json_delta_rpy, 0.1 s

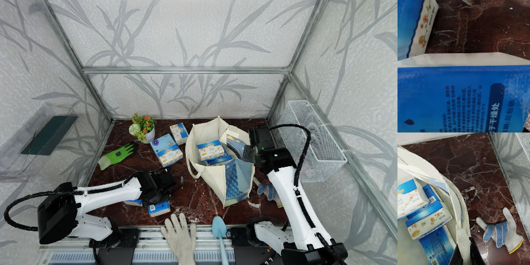R 272 -301 273, 60 -17 -78, -23 -97 3, 8. L 153 131 65, 17 6 -98, 30 -96 0, 77. Camera -124 -60 881, 65 -1 -76, -1 -100 0

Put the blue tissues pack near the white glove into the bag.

{"right": {"grip": 0.00}, "left": {"position": {"x": 3.2, "y": -5.2, "z": 23.5}, "rotation": {"roll": -1.0, "pitch": -0.7, "yaw": -3.3}, "grip": 0.74}}
